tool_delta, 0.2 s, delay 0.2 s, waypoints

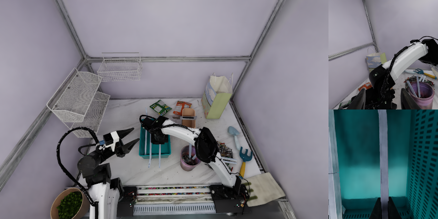R -30 809 406, 1 99 13, 100 -1 2, 9. L -130 503 286, 85 -18 49, 52 22 -82, 45. Camera 877, 0 76 65, 100 0 0

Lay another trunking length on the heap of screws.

R495510459500500500498 L500499500501500500502
